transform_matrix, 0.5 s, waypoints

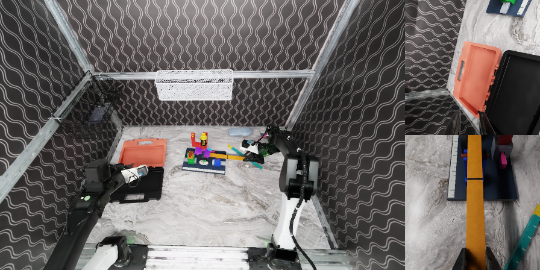R 431 -238 99, 8 70 -71, 99 -11 1, 19. L 294 286 221, 81 -16 -56, -58 -29 -76, 22. Camera -82 -44 870, 66 4 -75, 3 -100 -3
right matrix: 0.071 0.994 0.083 0.431 0.707 -0.108 0.699 -0.238 0.704 0.009 -0.710 0.099; gripper: 0.019
left matrix: 0.042 -0.580 0.814 0.294 -0.944 -0.291 -0.159 0.286 0.329 -0.761 -0.559 0.221; gripper: 0.022

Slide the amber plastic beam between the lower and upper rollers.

right matrix: 0.055 0.994 0.091 0.429 0.732 -0.102 0.674 -0.258 0.680 0.029 -0.733 0.106; gripper: 0.000
left matrix: 0.029 -0.577 0.816 0.294 -0.945 -0.282 -0.166 0.286 0.326 -0.766 -0.554 0.221
